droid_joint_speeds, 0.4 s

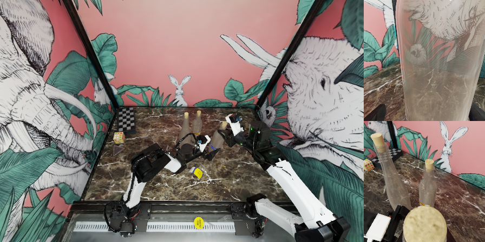R joints 18 57 54 -20 -21 -8, 303 -145 299, 72 60 -36, 64 -77 0, 32. L joints -49 118 50 72 11 -1, 307 -127 164, 46 -88 8, -88 -47 0, 90. Camera -130 60 881, 64 -1 -77, 0 -100 2

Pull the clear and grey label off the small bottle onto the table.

[0.00, 0.00, 0.00, 0.00, 0.00, 0.00, 1.00, 0.00, 0.00, 0.00, 0.00, 0.00, 0.00, 0.05]
